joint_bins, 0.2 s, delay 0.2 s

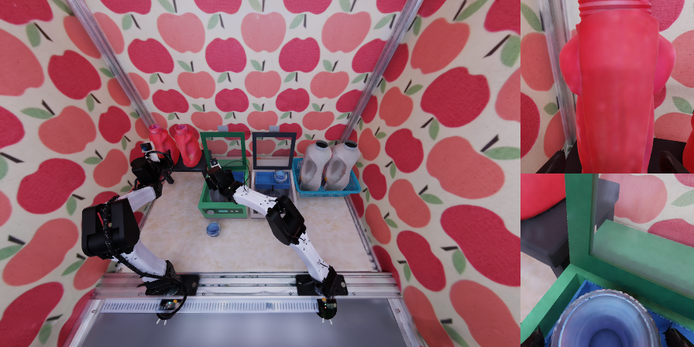R joints 51 134 112 -8 21 11, 460 167 159, 79 40 -47, 46 -89 0, 86. L joints 17 102 62 39 7 0, 527 443 262, 99 17 -2, 17 -99 0, 67. Camera -52 -55 797, 64 0 -77, 0 -100 0

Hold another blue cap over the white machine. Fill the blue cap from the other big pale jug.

128 128 129 128 128 128 234 128 128 128 128 128 128 185
